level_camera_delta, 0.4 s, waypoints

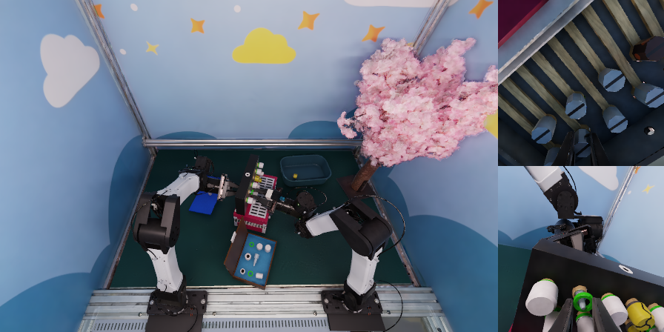R 32 703 461, -92 -13 36, 38 -36 85, 20. L -19 706 475, 98 15 -10, 17 -61 77, 15. Camera 903, 1 76 65, 100 -1 0

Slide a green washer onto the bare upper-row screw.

R496502501399486537493 L502500499500500500493
